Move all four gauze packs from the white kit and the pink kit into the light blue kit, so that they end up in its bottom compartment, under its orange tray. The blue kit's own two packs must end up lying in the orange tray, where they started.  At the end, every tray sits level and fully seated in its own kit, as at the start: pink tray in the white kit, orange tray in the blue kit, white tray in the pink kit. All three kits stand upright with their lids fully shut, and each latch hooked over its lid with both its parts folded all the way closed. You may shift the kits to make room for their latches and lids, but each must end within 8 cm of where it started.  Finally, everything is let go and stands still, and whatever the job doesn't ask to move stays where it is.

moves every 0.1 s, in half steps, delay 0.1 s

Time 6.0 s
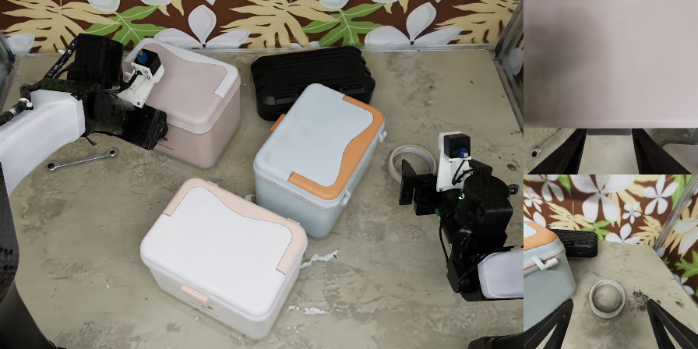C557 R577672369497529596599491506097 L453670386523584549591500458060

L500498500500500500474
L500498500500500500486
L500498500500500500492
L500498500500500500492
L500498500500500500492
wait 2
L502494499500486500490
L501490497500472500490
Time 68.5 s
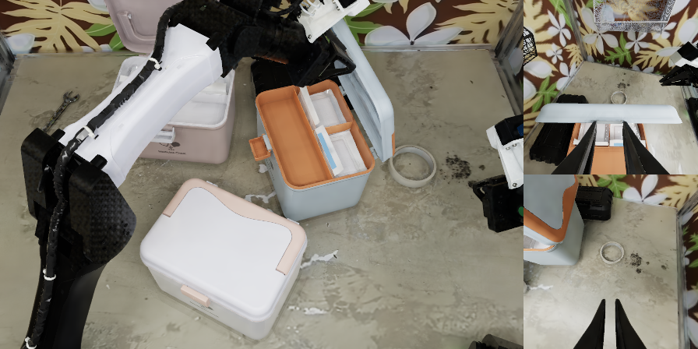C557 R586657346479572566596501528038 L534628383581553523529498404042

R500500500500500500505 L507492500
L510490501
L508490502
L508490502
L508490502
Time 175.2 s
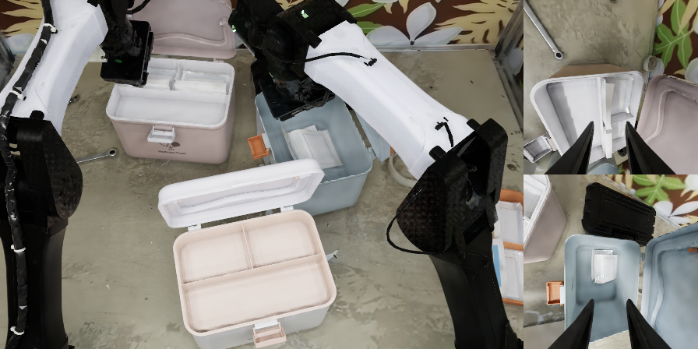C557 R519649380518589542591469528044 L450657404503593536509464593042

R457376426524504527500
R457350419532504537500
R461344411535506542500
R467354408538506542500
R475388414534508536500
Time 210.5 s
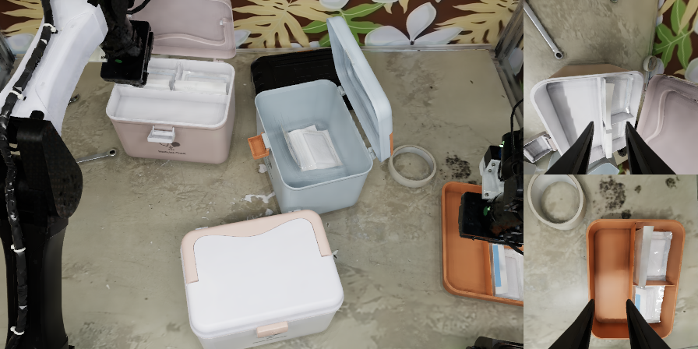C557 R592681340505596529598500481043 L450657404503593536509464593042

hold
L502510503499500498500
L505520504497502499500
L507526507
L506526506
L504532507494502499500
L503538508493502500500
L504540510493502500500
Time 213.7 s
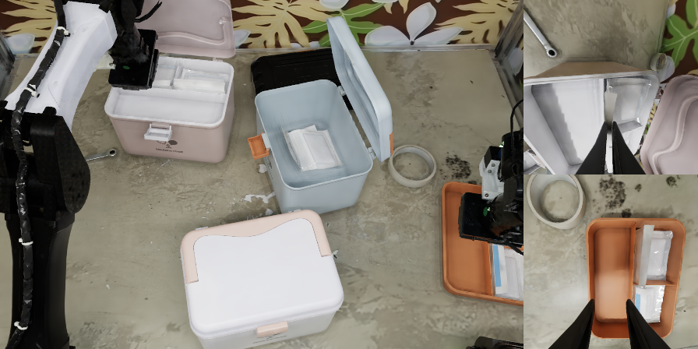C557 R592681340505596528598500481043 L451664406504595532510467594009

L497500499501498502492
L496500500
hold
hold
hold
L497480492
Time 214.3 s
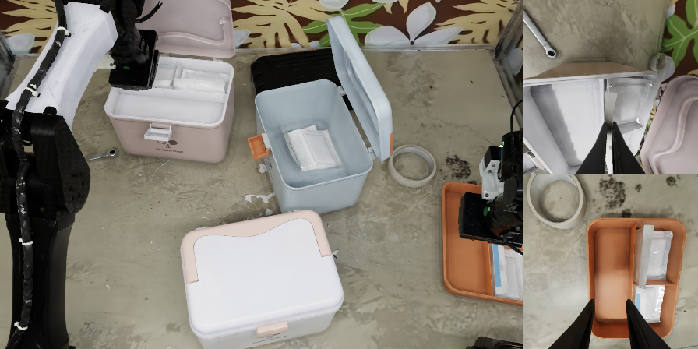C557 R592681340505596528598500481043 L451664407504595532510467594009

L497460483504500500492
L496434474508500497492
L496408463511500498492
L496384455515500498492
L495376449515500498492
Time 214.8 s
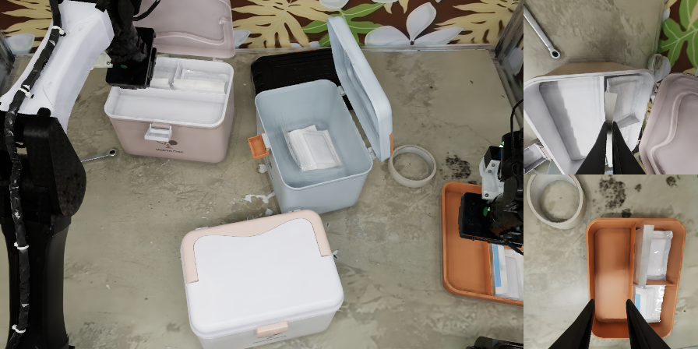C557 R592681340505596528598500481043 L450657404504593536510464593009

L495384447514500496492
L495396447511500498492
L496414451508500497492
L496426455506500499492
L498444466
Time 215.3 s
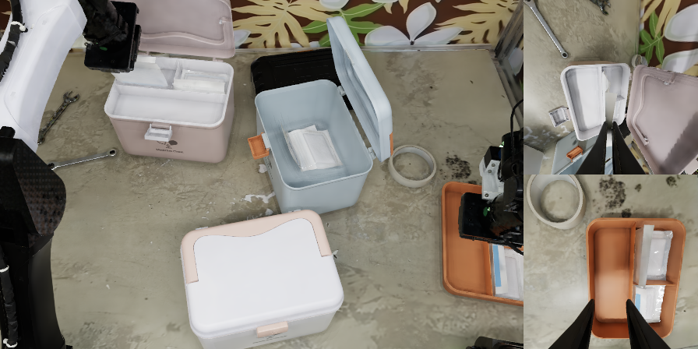C557 R592681340505596528598500481043 L449641398504590543509456589009

L501454476
L503460482
L502464485
L503464486505500497492
L504464488505500497492
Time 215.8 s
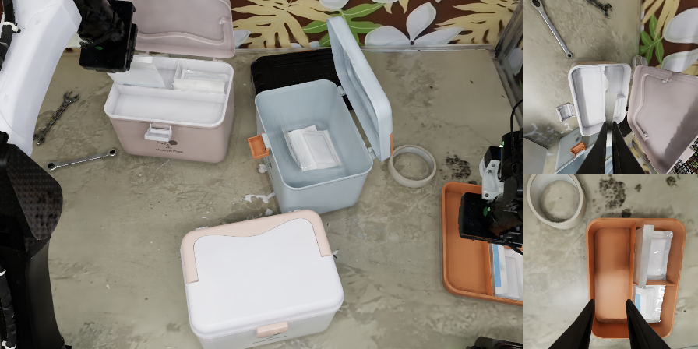C557 R592681340505596528598500481043 L449639396503590543509457590009

L503466489505500497492
L502474492
L501488494
hold
L503508501
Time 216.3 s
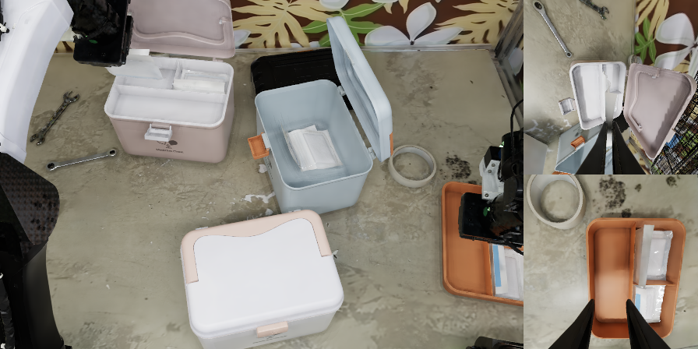C557 R592681340505596528598500481043 L449634395504589546509454588009

L504508502
L502508503
L502508503
L502506503
L501506502
L499506503
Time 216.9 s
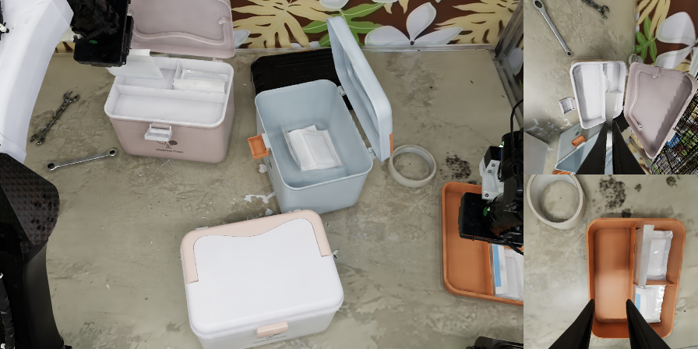C557 R592681340505596528598500481043 L449634394505589546509454588009

L499506503
L499506503
L525500494502512499492
L548494487503524498492
L572492476505534497492
L587484470509542495492
L568474472511536495492
L567468475515538493492
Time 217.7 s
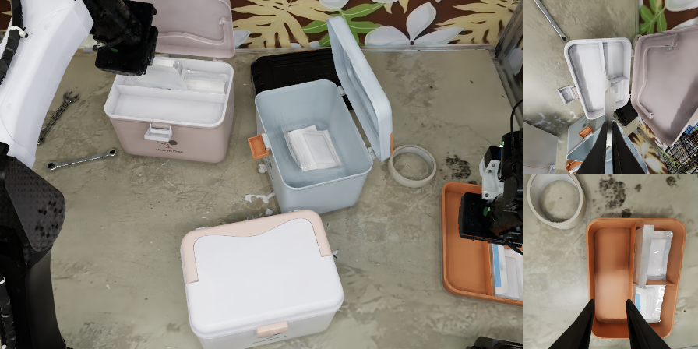C557 R592681340505596528598500481043 L462636391515589543523455586009

L571470475515540493492
L564478477513536494492
L571482475513538494492
L578484473513540494492
L568482477513536494492
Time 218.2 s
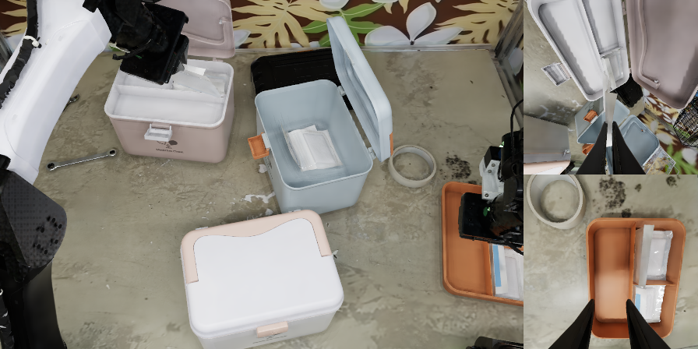C557 R592681340505596528598500481043 L475634386527587542538451578009

L572478476515538493492
L575480473515540493492
L564480474515536493492
L572480472515538493492
L575478473514540492492
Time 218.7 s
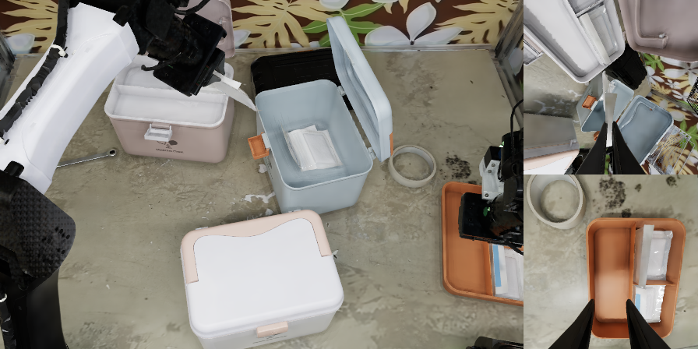C557 R592681340505596528598500481043 L489635381539584537552447566009

L564478477514536492492
L571480477514540492492
L576482479515542491492
L566486485515536493492
L576494486512540493492
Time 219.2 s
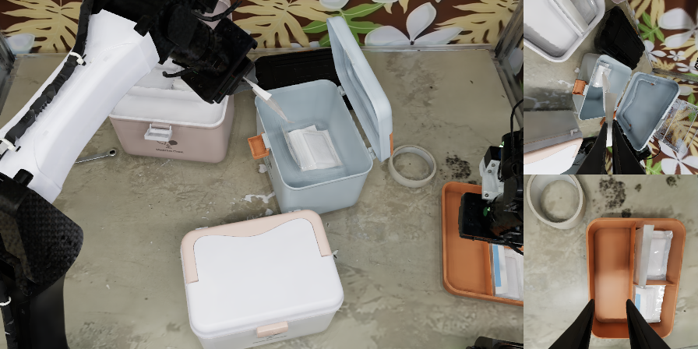C557 R592681340505596528598500481043 L502632375550580532563441550009

L582502485512544493492
L565506491509536495492
L569508483509540495492
L576504482512544493492
L575530484509538499492
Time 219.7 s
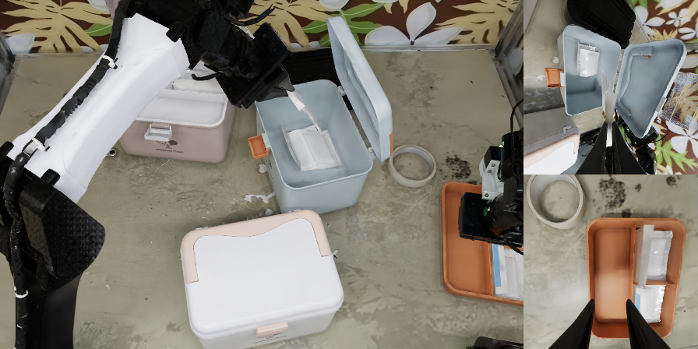C557 R592681340505596528598500481043 L516631372560577523570436533009

L567560487501530506492
L543558494500518507492
L533564503499510510492
L529568505501506513492
L526562508503504512492
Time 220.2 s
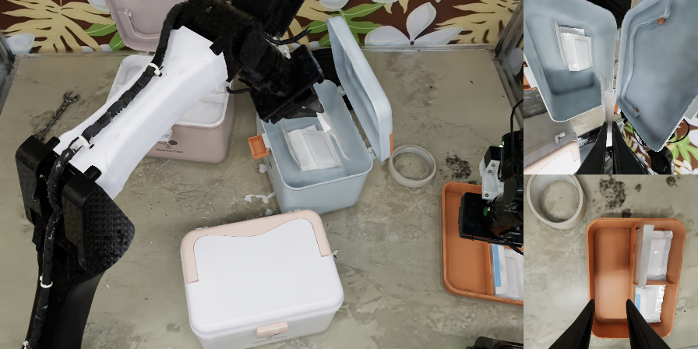C557 R592681340505596528598500481043 L525641369559580515576440525009

L530580510501504513492
L531588512501504513492
L523578511501502513492
L523590511499500514492
L522596510499500514492
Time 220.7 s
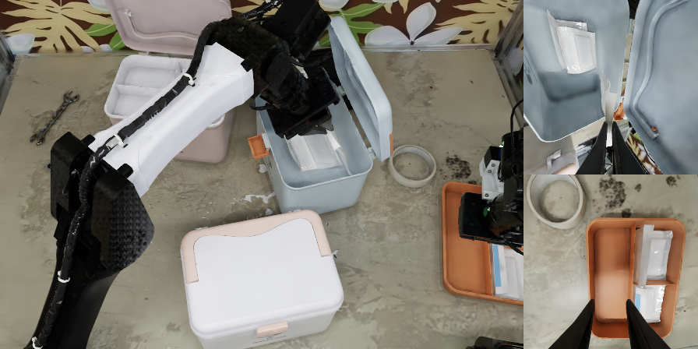C557 R592681340505596528598500481043 L530653369553584513580446524009

L518578510500500512492
L510574508498500513492
L500566507499498514492
L489562505499498517492
L484564501497500518492
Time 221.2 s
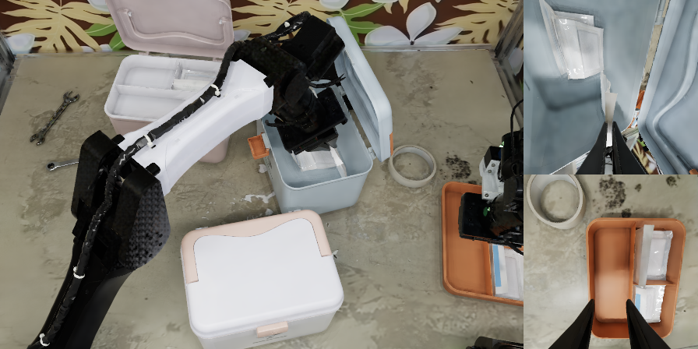C557 R592681340505596528598500481043 L532663370547588512584452525009

L486556499496500517492
L482560497494500518492
L480560494493502519492
L480556494494502518492
L483548492496502517492
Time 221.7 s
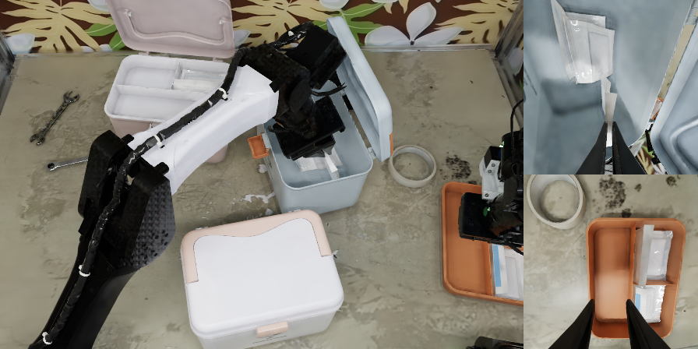C557 R592681340505596528598500481043 L530669370541591511587458527009

L484544493497502514492
L483544492495504515492
L481548493495504515492
L481550493494504518492
L481548493496504517492
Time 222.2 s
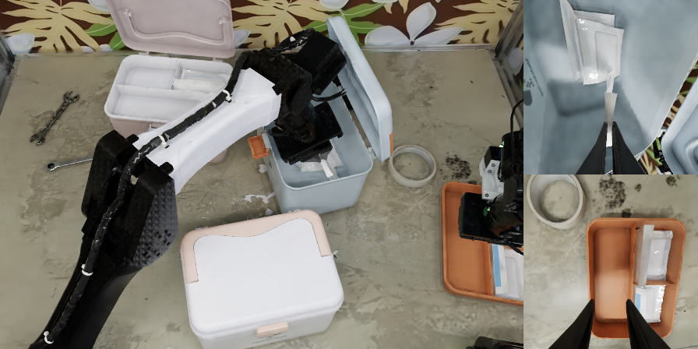C557 R592681340505596528598500481043 L529672369537592510588462527009

L484544493495504515492
L488532496497504511492
L490528495498504508492
L492524498500502507492
L493524497500502507492
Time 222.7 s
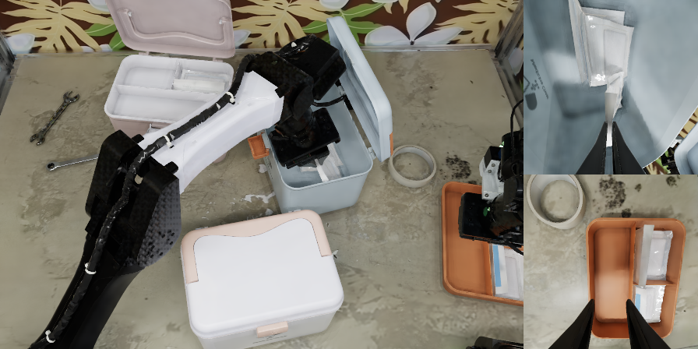C557 R592681340505596528598500481043 L528674369534594509590465527009

L493524497499502506492
L493522497499502506492
L496518498
L497510499
L500506500
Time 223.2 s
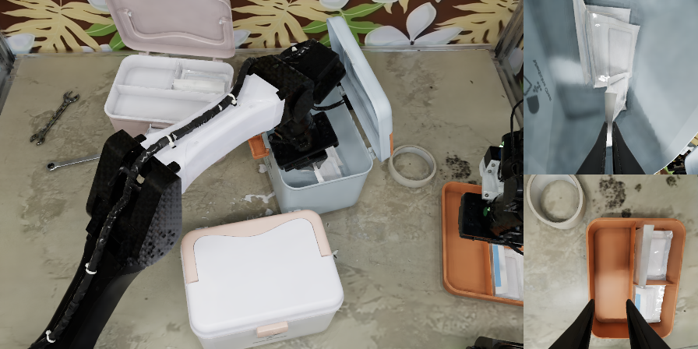C557 R592681340505596528598500481043 L527677368532595508591467527009

hold
hold
hold
L500500500500500500515
L500500500500500500515
L500500500500500500512
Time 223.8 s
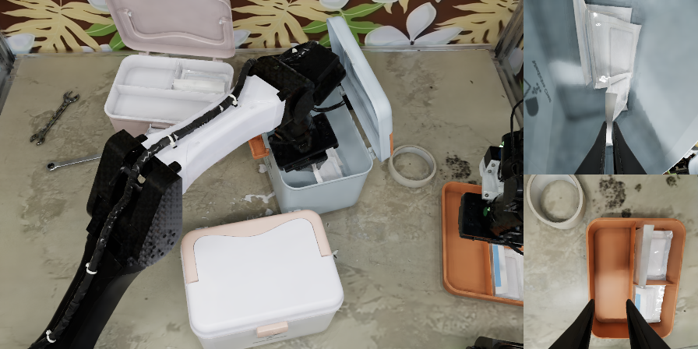C557 R592681340505596528598500481043 L527677368531595508591468527022

hold
hold
hold
L511476503502500492500
L520454506504500483500
L523430507506500475500
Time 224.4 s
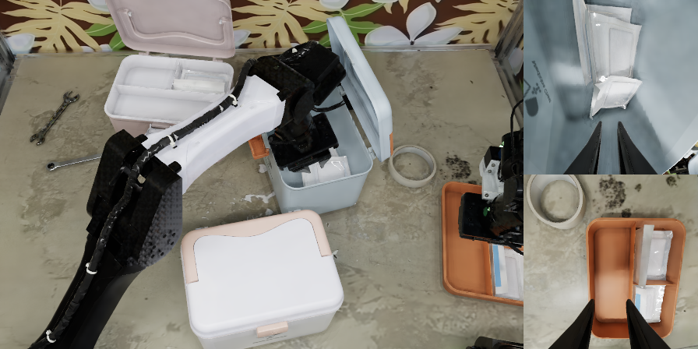C557 R592681340505596528598500481043 L527677369532594508591467526022

L522404510507500470500
L515382509511500468500
L509360506512500467500
L501342509514498466500
L495340510514498466500
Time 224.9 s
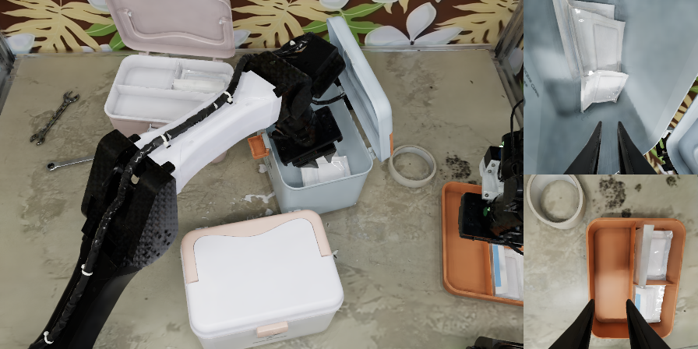C557 R592681340505596528598500481043 L530669368542590509587457525022

L479364520511486472500
L465388524505478478500
L447414535499464484500
L435432543495456489500
L425442546495448491500
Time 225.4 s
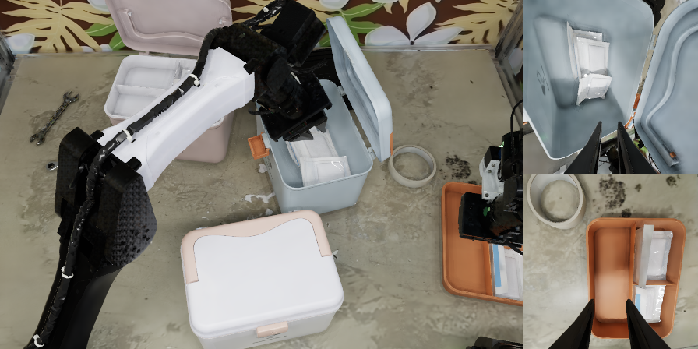C557 R592681340505596528598500481043 L524657375548586516579450534022

L420448545494446494500
L415450545494444494500
L413450546495444496500
L408452545495444496500
L407454543495444496500
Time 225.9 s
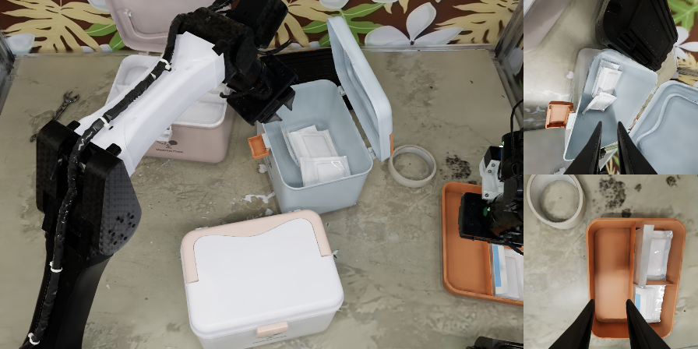C557 R592681340505596528598500481043 L509658385540589524565454561022

L433452529500458496500
L434452527501458494500
L431454529501456494500
L443454521501464494500
L430458527501460494500
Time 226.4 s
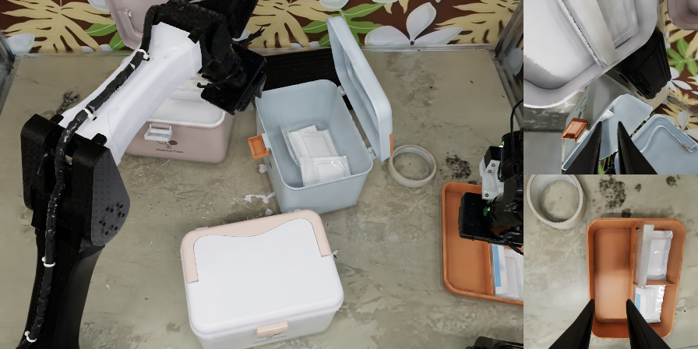C557 R592681340505596528598500481043 L497659392532590529548458577022

L422460529501456497500
L435460521502464496500
L435464521501464497500
L440466521502466496500
L442468520501466494500
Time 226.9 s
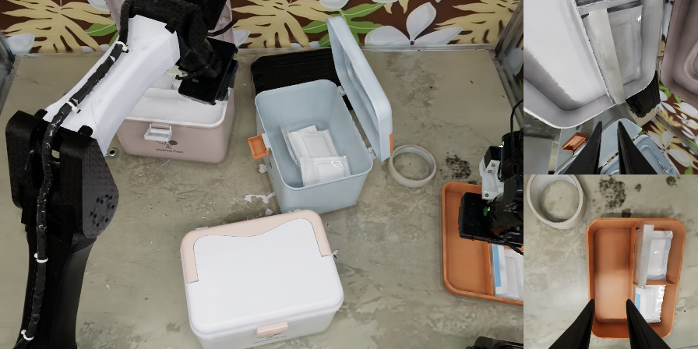C557 R592681340505596528598500481043 L486659396525591532533461586022

L448468518502470496500
L455470514502474496500
L464470510502478496500
L468472508502480496500
L470472509502482496500
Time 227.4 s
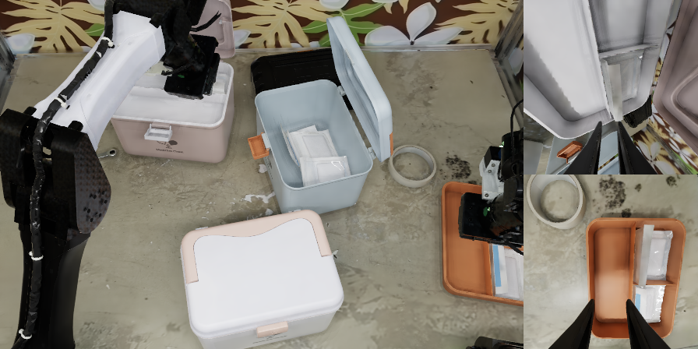C557 R592681340505596528598500481043 L479659399521592534521462590022

L470474509502482496500
L470474509502484496500
L470474509503484498500
L475476509503486498500
L480476505503488498500
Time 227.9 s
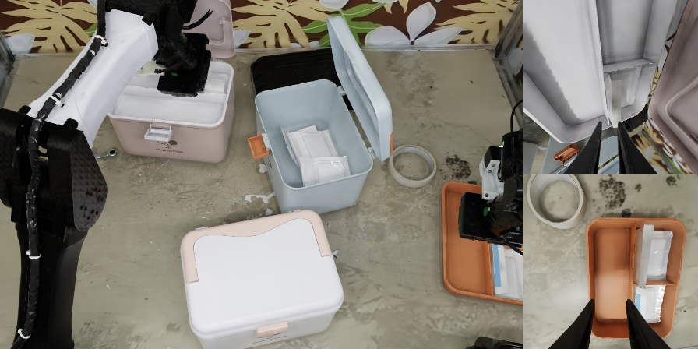C557 R592681340505596528598500481043 L476659401519592535516462591022

L486474504503490498500
L488474503503492498500
L488476503503492498500
L489474505503494498500
L490476504503494498500
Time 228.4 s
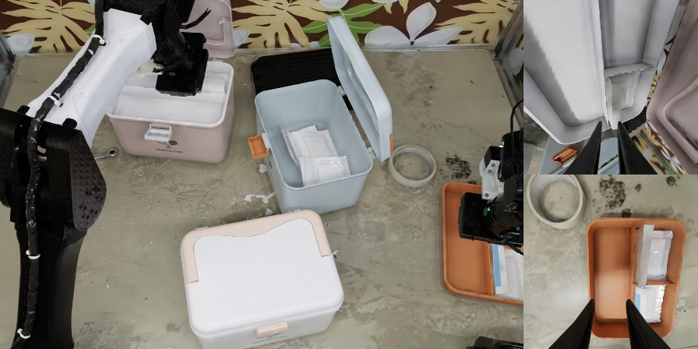C557 R592681340505596528598500481043 L475659401518592535513462592022

L494480501
L497490499
L498494497
L499492498
L500492500
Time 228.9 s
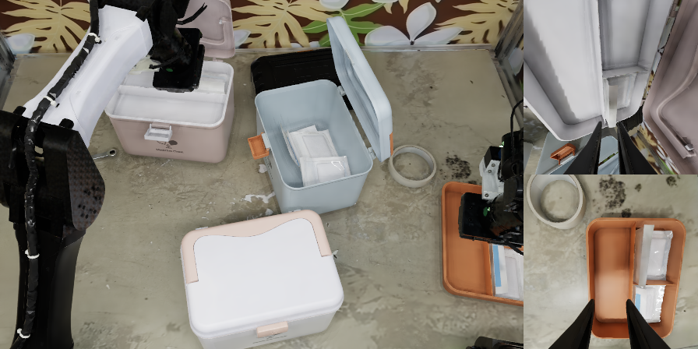C557 R592681340505596528598500481043 L474657401518592536511462592022

L500492500
L500492500
L500492500
L500492500
L500494500
L500494500
L500494500
L500494500
L500496500
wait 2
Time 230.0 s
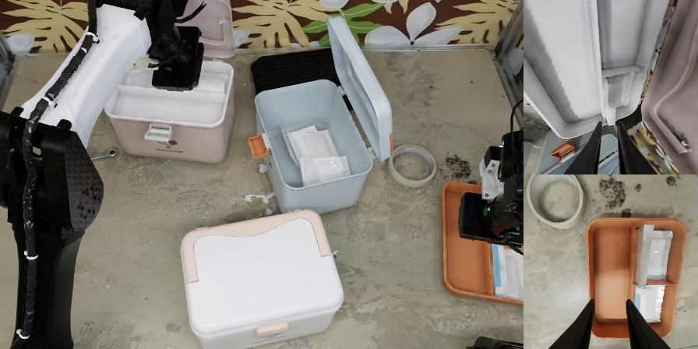C557 R592681340505596528598500481043 L474656401518591537511461591022

hold
hold
L500514507499498506520
L500522512496496509520
L501528516497494514511
L503536512494496513500
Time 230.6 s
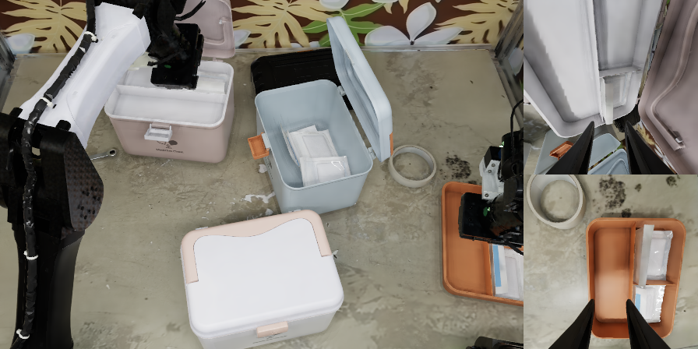C557 R592681340505596528598500481043 L473653403516590541510457590041

L501560506487496510500
L504568502485498509500
L507566503485500507500
L509562506487500506500
L509560506489500505500
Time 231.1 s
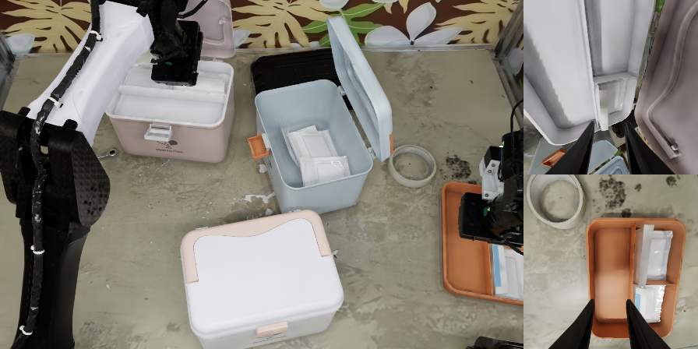C557 R592681340505596528598500481043 L472656404513591539510460591041

L508554505489500505500
L508548502490500504500
L508544502490500504500
L507544500490502504500
L507544500490502504500
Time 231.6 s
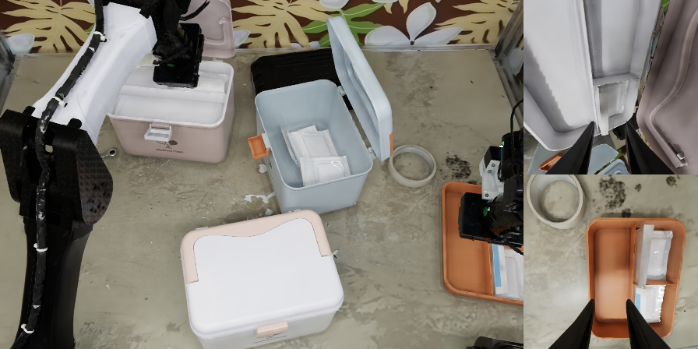C557 R592681340505596528598500481043 L472658405513591539510460591042

L507544500490502504500
L506540499490500504500
L505526497495500503500
L505506497
L502496499
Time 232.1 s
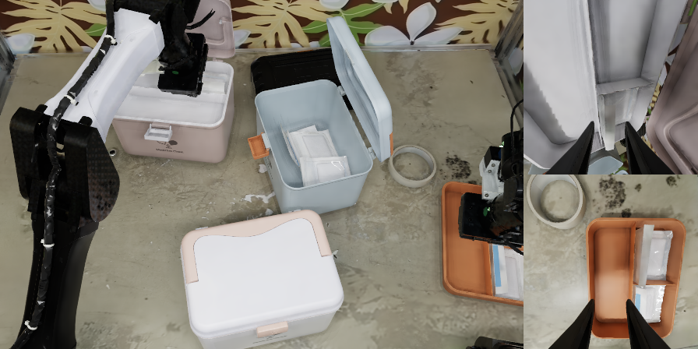C557 R592681340505596528598500481043 L473664405511593534511464593042

L497496499
L497496499
L497496499
L497496499
L497496499
L500494500
L500490500
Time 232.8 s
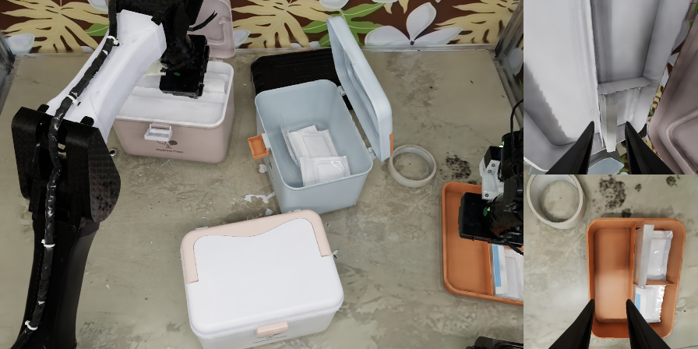C557 R592681340505596528598500481043 L473665405511593534511465593042

L500490500
L500490500
L503484501
L504478500
L503478501
L503484501
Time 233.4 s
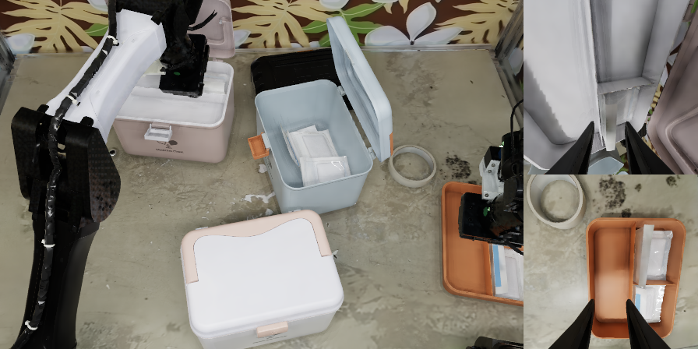C557 R592681340505596528598500481043 L473663405511593535511464593042

L501494497
L501496497
L502496499
L502496499
hold
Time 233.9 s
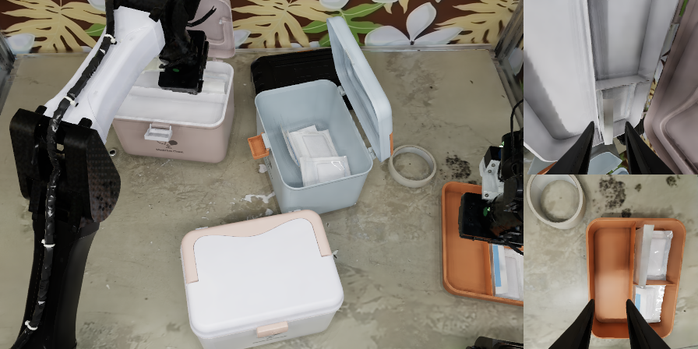C557 R592681340505596528598500481043 L473661405511593536511463592042

L502506499
L502506499
L500506500
L501506502
L501506502
L501504502
L501504502498500501460
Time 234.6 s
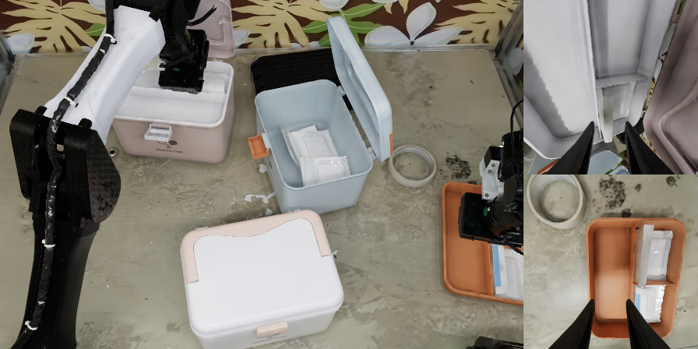C557 R592681340505596528598500481043 L474661405511593535511464593042

L501504502498500501460
L500508500497500499480
L499520498
L498520497
L498518497
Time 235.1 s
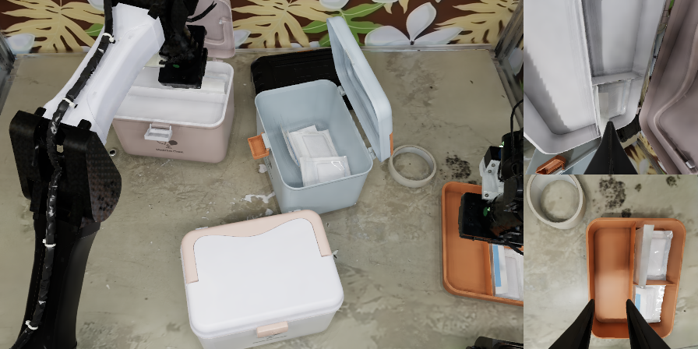C557 R592681340505596528598500481043 L474660405511593536511463592000

L498514497
L500508496
L501504497
hold
L500480493504502500500
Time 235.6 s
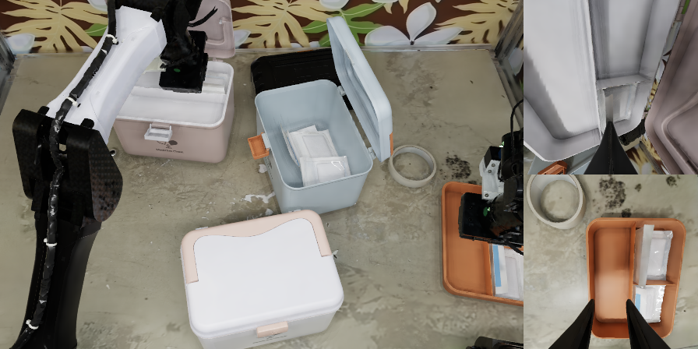C557 R592681340505596528598500481043 L474662405511593534511465593000

L498462485506502499500
L494434475511500498500
L495390473520500495500
L494362464525500494500
L495354461526500496500
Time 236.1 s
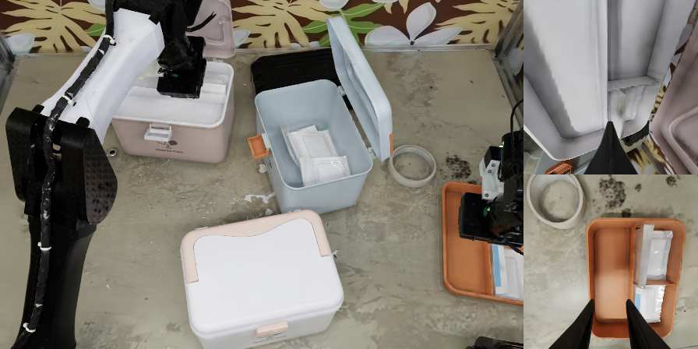C557 R592681340505596528598500481043 L473659401511593534511465593000

L496364463524500497500
L493380462521500499500
L490398464517498501500
L488402470516498499500
L489416479516498499500
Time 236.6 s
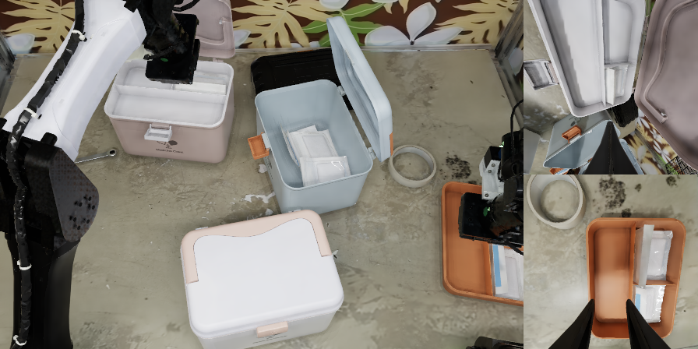C557 R592681340505596528598500481043 L473644395513591541511458590000

L492426486516498499500
L491438489516498499500
L493444493513498499500
L494446494513498499500
L494448494513498499500
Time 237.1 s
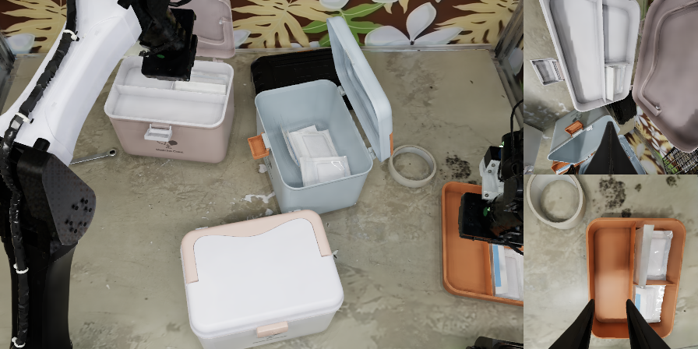C557 R592681340505596528598500481043 L472641394512590542511457590000

L495450496513498499500
L496460498511500498500
L498478501506500499500
hold
L499512503
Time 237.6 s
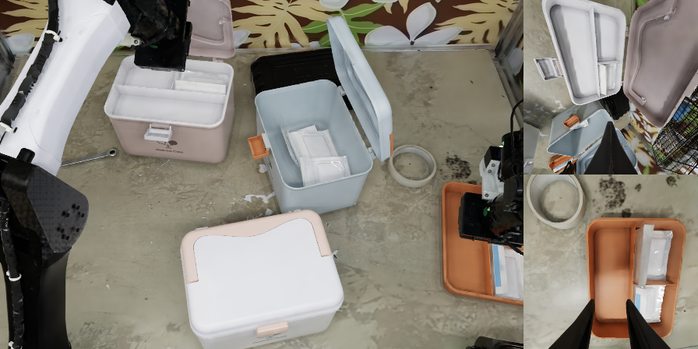C557 R592681340505596528598500481043 L472633393513587548510451586000

L499514503
L499512503
L501512502
L501512502
L501512502
L501512502
L501512502
L503512501
L503538512494502499540
L505566523491504496540
L508586532487504494530
L509592541489506493507
L507570538491506494500
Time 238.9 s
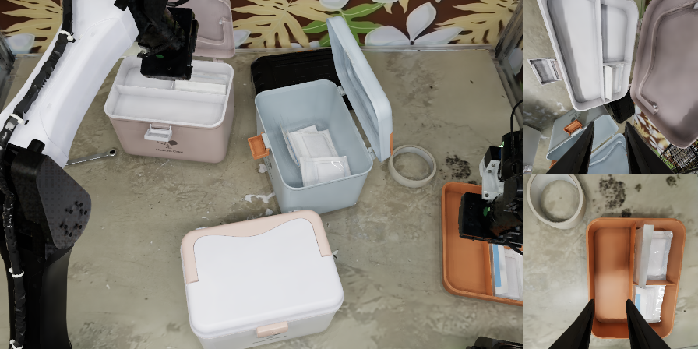C557 R592681340505596528598500481043 L473644396514590542510457590044

L506568536493506493500
L507566538493508493500
L507554534496508493500
L507558534494506494500
L508548535495504496500
